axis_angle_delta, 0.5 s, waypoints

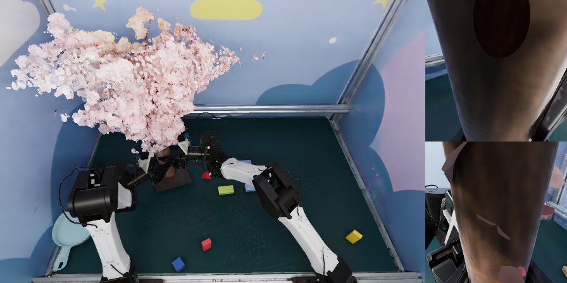R 423 228 158, 6 100 0, 100 -6 -1, 52. L 423 230 107, 66 -75 -5, -74 -67 4, 51. Camera -112 56 876, 63 -1 -77, -1 -100 0

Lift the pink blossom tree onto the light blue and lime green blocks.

right position: -0.3 -2.9 4.5; rotation: 0.30 0.11 -0.95 1.3; gripper: 1.1
left position: 0.0 -3.0 4.7; rotation: 0.23 -0.78 -0.58 2.7; gripper: 1.0
